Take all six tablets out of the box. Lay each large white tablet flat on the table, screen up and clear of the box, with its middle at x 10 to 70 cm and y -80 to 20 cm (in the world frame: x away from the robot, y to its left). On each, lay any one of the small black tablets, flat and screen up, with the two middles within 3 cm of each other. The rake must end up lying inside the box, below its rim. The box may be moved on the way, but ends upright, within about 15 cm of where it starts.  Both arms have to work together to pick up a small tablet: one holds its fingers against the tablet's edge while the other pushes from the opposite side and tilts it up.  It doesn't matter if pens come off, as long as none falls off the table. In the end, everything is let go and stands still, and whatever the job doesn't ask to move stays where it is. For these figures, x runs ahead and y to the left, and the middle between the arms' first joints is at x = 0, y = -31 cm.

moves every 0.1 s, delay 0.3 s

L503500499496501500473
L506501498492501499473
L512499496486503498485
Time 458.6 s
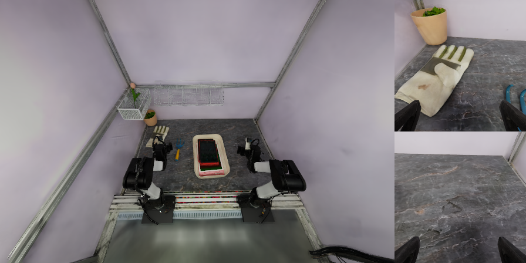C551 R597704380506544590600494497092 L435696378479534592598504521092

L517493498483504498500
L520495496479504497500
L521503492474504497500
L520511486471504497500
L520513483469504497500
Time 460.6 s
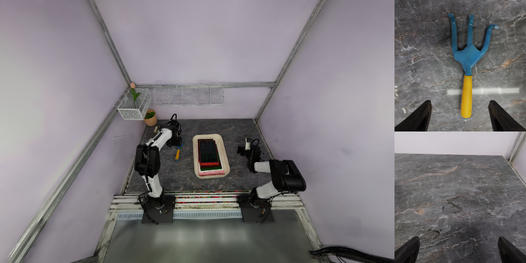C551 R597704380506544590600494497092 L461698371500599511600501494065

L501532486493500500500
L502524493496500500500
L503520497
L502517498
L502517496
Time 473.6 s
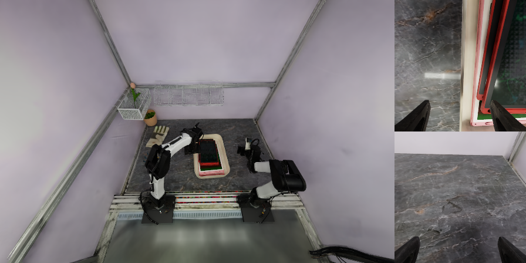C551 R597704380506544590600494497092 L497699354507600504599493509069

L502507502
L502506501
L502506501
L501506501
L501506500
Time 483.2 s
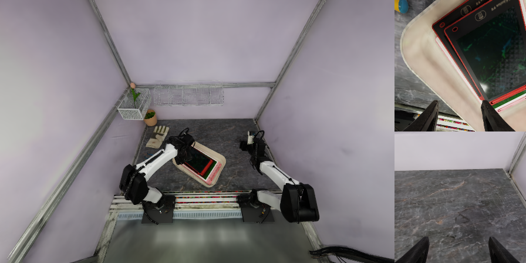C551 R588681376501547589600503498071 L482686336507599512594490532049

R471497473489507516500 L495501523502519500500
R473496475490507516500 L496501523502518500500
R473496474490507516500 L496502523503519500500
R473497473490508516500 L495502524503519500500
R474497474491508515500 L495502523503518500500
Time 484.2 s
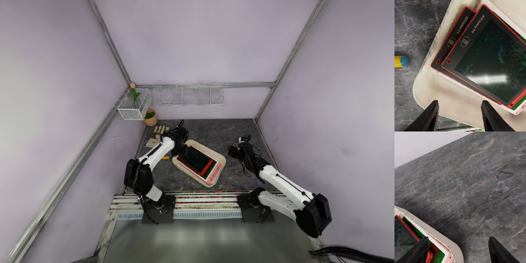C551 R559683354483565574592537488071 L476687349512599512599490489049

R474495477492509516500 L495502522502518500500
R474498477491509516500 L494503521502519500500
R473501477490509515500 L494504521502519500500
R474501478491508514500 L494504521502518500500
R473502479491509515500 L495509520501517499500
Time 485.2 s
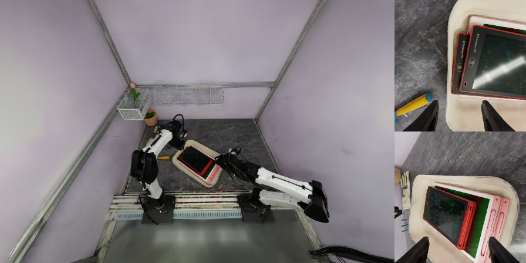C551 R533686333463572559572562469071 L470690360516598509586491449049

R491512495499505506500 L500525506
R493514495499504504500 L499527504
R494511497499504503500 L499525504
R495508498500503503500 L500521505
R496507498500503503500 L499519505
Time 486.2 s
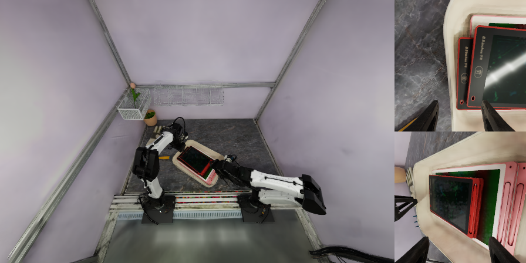C551 R526692329458570557561569461071 L470698362516598511583492444049

R502503500 L498511502
R503503500 L498511501498498499500
R504503500 L498511500498498499500
R503503500 L498511500497498499500
R503502500 L498510500498498499500
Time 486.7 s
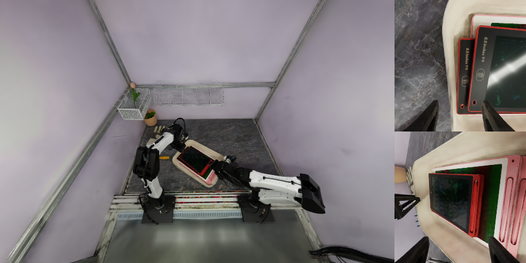C551 R525693329457570557560570460071 L471700362517598511583492444049

R502501500 L499506500
hold
hold
hold
hold
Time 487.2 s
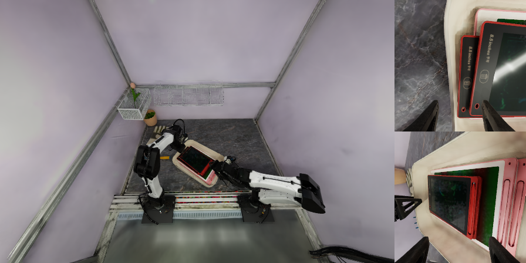C551 R526693329458570558560569460071 L470703362517598509583491445049

hold
L500504506500499501481
L500510513501499502481
L500515519501499503489
L500515525503499503500
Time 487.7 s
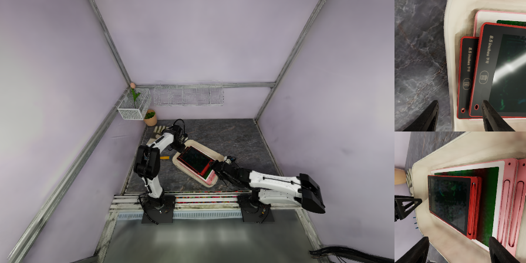C551 R526693329458570558560569460071 L470703363517598509583490446041

L500511522504499503500
L499508517505499503500
L499506512504499502500
L498507509503500502500
L496516498498500504500
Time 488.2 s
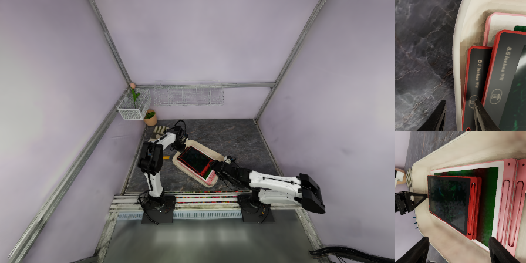C551 R526693329458570558560569460071 L471710367516598508584491447031

L494525488493501506500
L494522488493501505500
L493524484492501506500
L491529479489501507500
L491533475487501507500
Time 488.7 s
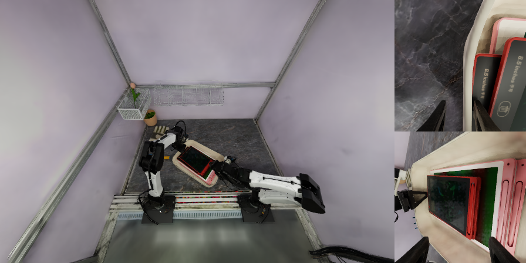C551 R526694329459570558561569460071 L471713368516598509584491447031

L489536472486501508500
L488539469485501509500
L487541467484501509500
L487542465483501509500
L486544463482501510500
L486545463482501510500
L486546461481501510500
L485548460480501510500
L485548460480502510500
L485547461480502510500
L485547460480502511500
L485548460480501511500
L485548460480501511500
L485548460480502511500
L485548460480502511500
L485548460480502511500
L485548460480502511500
L485548460480502511500
L485548460480502511500
R497505502 L485547460480502511500
R494510504500501500500 L485547460481502511500
R488520509500502500500 L485547460481502511500
R483528513500503500500 L485548460480502511500
R480529516501504502500 L485546461481501511500
R478525519502505504500 L485547461481502511500
R474519522503505506500 L485548460481502511500
R473517525504506506500 L485546461481502511500
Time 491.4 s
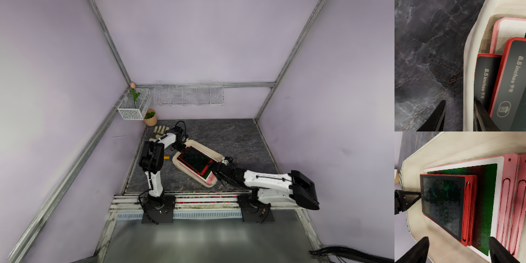C551 R522702330462573557563566459071 L471713368516598509584491447031

R473513527504505505500 L485547461481502511500
R469502531505505507500 L485547461481502511500
R500500500500500500500 L500500500500500500500
R500500500500500500500 L500500500
R504501498 L499500499
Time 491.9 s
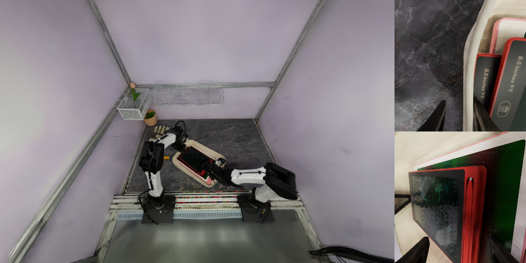C551 R512710337460570560559569459070 L471713368516598509584491447031

R498501503
R498502503
R498502503
R498502503 L500498499
R498502503 L500495499
R498501503 L497495497498501499500
R498500503 L495494496497501497500
R498500502 L494495495497501496500
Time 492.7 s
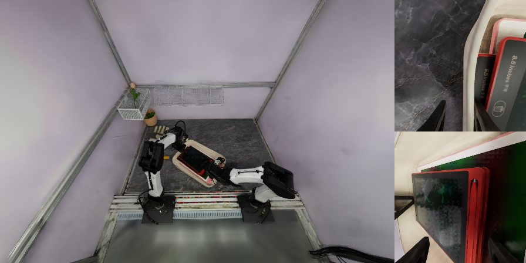C551 R513710336460570559559569458070 L471713368517598509584490447031

L495496495497502496500
L499497496498502497500
L501498496499503498500
L501498496
L501498496
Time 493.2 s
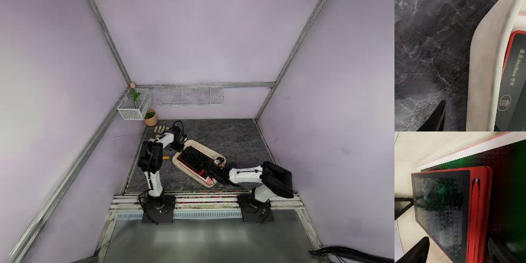C551 R512710336460570560559569458070 L468712367521598507585485449031

L500499496
L500499496
L500498497
L500498498
L500497498
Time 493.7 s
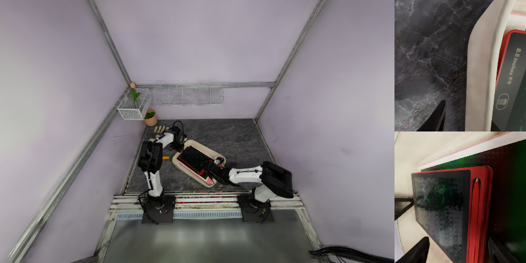C551 R512710336460570560559569458070 L469712367522597506584484448031

L500497499
L500497500
L500497501
L500497501
L500497501
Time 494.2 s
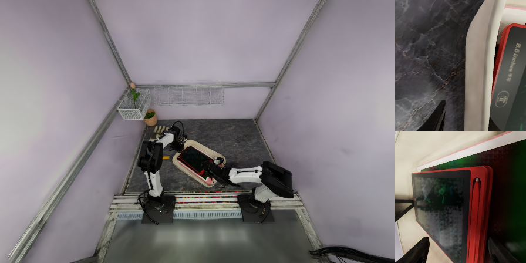C551 R512710336460570560559569458070 L469713366522597505583484447031

L500498501
hold
hold
hold
hold
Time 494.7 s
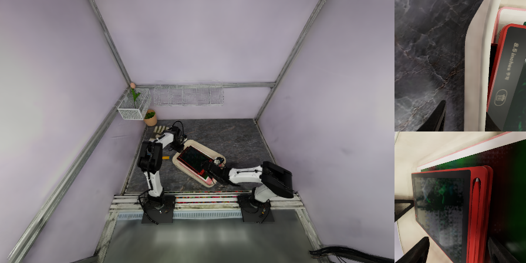C551 R512710336460570560559569458070 L469712366522597505583484447031

L500502501
L499503501
L497512495497500502500
L495521489493500504500
L493527484491500505500
L492531482490500507500
L491533480489501507500
L490537477487501508500
L488540474486500508500
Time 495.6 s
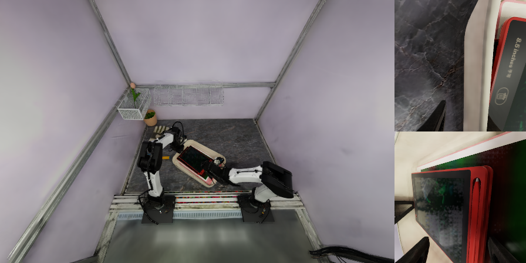C551 R512710337460570560559569458070 L468713365522597504583483448031

L487542472485501509500
L486544470484501510500
L486544470484501510500
L485546469483501510500
L484548467482501511500
L484550465481501511500
L484551464481501512500
L483551464481501512500
L483551464481501512500
L483551464481501512500
L483551464481501512500
L483551464481501512500
L483551464481501512500
L483551464481501512500
L483551464481501512500
L483551464481501512500
L483551464481501512500
L488539475486500509500
L492527486491500506500
L494517493495500503500
L497508500498499501500
L499501498498500502500
L500495496498501502500
L500494499497501505500
L499494503496501507500
L500494508497501507500
L501500509496501508500
L499509504493500508500
L498513500492500508500
L497513498494499506500
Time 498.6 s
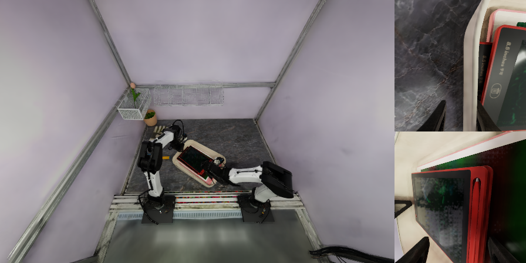C551 R512710337460570560559569458070 L469708367519598504583486446031

L498511499496499505500
L498509500497499504500
L499509500497500504500
L499509500497500503500
L499509501497500503500
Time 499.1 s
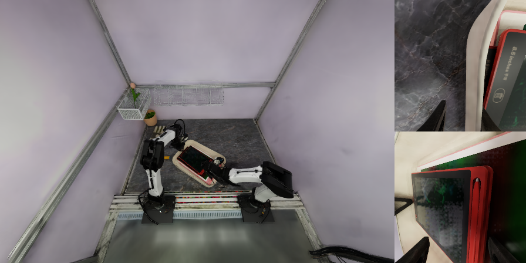C551 R512710337460570560559569458070 L469710367516599500584487447031

L500509501497500503500
L500507501498500503500
L500504500
hold
hold
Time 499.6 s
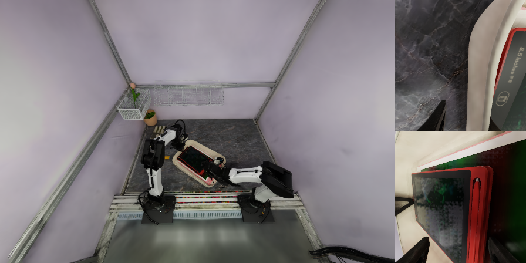C551 R512710337460570560559569458070 L468712367513599497584487447031

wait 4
L500502500
L500504500
L500507500
L500509500
L500510499
L500510499
L499514496498500501500
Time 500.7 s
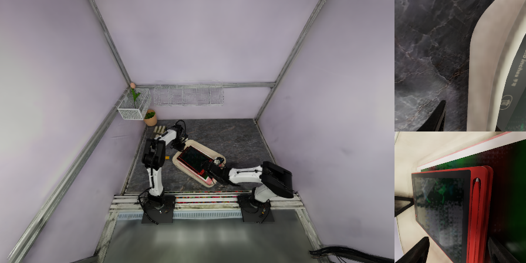C551 R512710337460570560559569458070 L468712367512599497584488447031

L499518493496500501500
L498524491495500502500
L498530489494500503500
L498536487493501503500
L498541484491501504500
L498542484491501504500
L498546482490501504500
L497548480490501504500
L497551479489501505500
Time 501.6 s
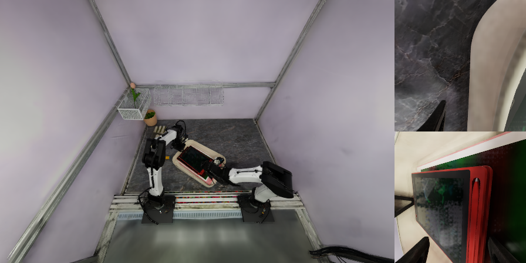C551 R512710337460570560559569458070 L468713367512599497584488447031

L497552478489501505500
L496555477489501505500
L496557476488502505500
L496558475488502506500
L496558476488502506500
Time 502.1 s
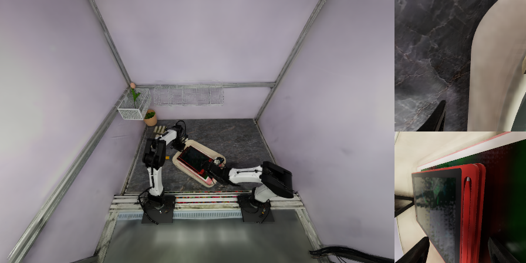C551 R512710337460570560559569458070 L468713367512599496584488448031

L496555476489502506500
L496554477489502506500
L496554477489502506500
L496553477490502505500
L496553477490502506500
L496553477490502506500
L496554477489502506500
L496554477489502506500
L496554477489502506500
L496553477490502506500
R497500504 L496553477490502506500
R493500509501501501500 L496553477490502506500
R485499516502501503500 L496554477489502506500
R481499523503502504500 L496554477489502506500
R480491524504502506500 L497545480491502505500
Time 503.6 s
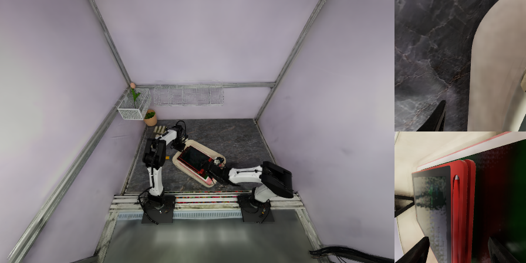C551 R512710337460570560559569458070 L468714367512599496584488448031

R480485523506501506500 L497537483493501504500
R483476519507500508500 L498531485494501503500
R481466518508500510500 L498528486494501502500
R481458518509500512500 L498520489496501502500
R481453517510500513500 L499512492498501501500
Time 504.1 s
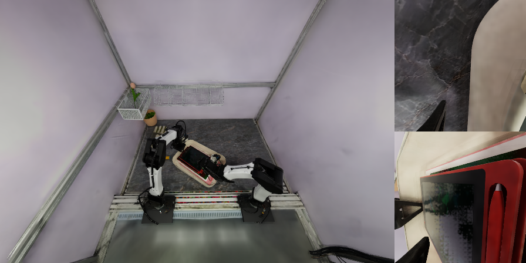C551 R505709345459565563554574459070 L468714367512599496584488448031

R480449517511500514500 L499505495499500500500
R480445517511501516500 L500497498500500499500
R482448516511501515500 L500497497
R484451515510501515500 L500497498
R486455514509502514500 L501497498
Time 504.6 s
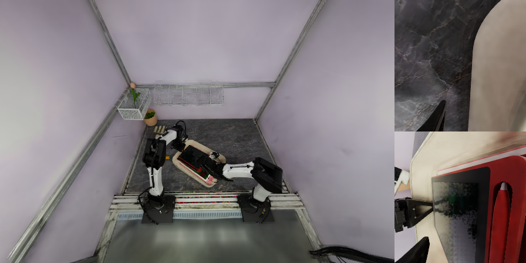C551 R502705347457563565553576462070 L468714368512599497584488448031

R487457513509502514500 L501497498
R487457513509502514500 L501497498
R487457513508502514500 L501497498
R487460511508501513500 L501497498
R491471508506501510500 L501497498
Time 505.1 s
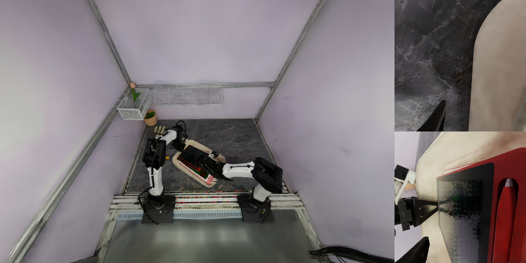C551 R501701348455560566551578464070 L468714368511599497584489448031

R496488504503501505500 L501497498
R500503500 L501497498
R502508498 L501498498
R502508498 L501498498
R502508498 L501498499
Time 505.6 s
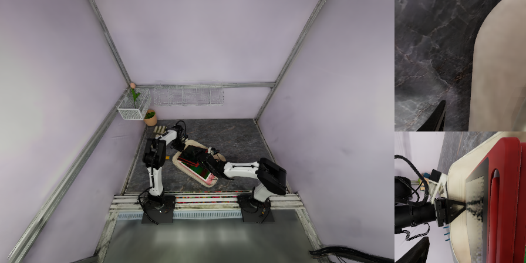C551 R497690351449549571541586470070 L468714368512599497584488448030

R502508498
R502508498
R502508498
R502508498
R502507498
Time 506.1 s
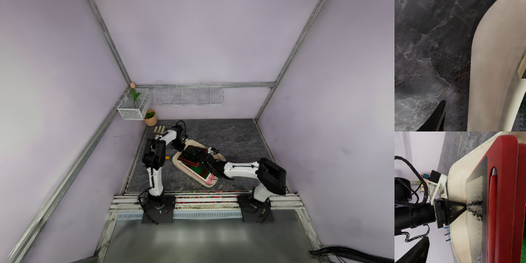C551 R497690351449549571541586469070 L468713367513599497584488448030

R502507498
R501507498
R501506499
R501505499
R501503499
R501502499
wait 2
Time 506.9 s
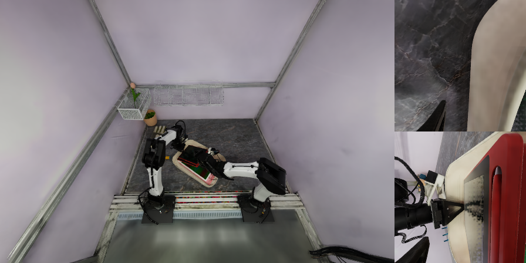C551 R498692351450551570542585468070 L468713367513599497584488448030

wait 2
R502505498500499500460
R504510497500499500460
R504512496500499501460
R502509496501499502469
R500503498502500503478 L499497497
R502507497500500501485 L498493493500500502500
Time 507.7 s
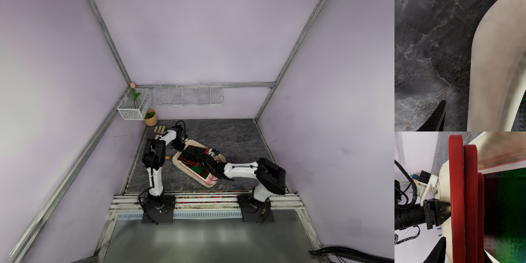C551 R500696350451553569544583467022 L468713367513599497584488448030

R502498499503501505485 L498492492
R501488500505501508485 L497491491499501503500
R500479501507502511490 L497493491499501503500
R498470502509502514490 L496494493499500503500
R501460500512502518490 L495495496500499503500
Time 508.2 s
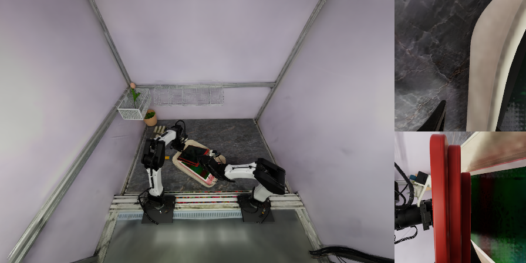C551 R500697349449548571540586470015 L468711366512599497584488447030

R505451497514503522490 L495496498501499503500
R507441495516503525490 L495498500501500503500
R507432495518503528490 L495498500501500503500
R512429490519502529490 L495499500501500503500
R517430483519500529490 L495498501502499503500
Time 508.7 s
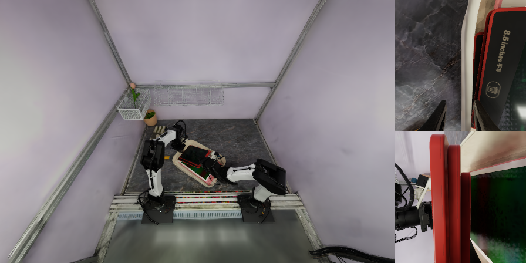C551 R504697347446542573535590474015 L468709364512599495584487447030

R523433478518499528490 L495498501502499503500
R528441483515497523490 L496498501
R532448490513495519490 L497498501
R527453495511494516490 L498499500
R528460500509492513490 L498499500
